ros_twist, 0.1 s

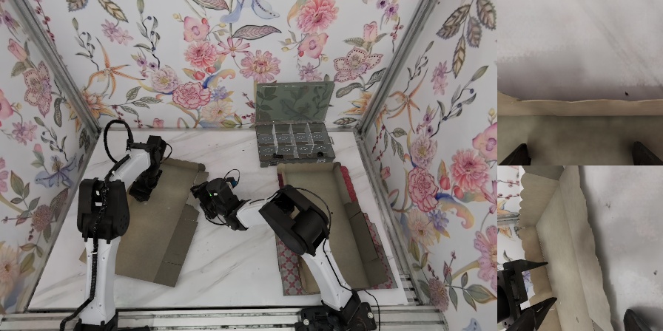R 423 75 39, 62 59 -52, -37 -36 -86, 69. L 484 274 17, 11 36 -93, 95 -30 -1, 80. Camera -108 -28 900, 60 -8 -79, -11 -99 2

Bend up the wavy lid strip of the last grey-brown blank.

right_twist: {linear: {x: 0.024, y: 0.018, z: 0.000}, angular: {x: 0.04, y: -0.03, z: 0.00}}
right_gripper: {position: 0.070}
left_twist: {linear: {x: 0.000, y: 0.000, z: 0.000}, angular: {x: 0.00, y: 0.00, z: 0.00}}
left_gripper: {position: 0.080}
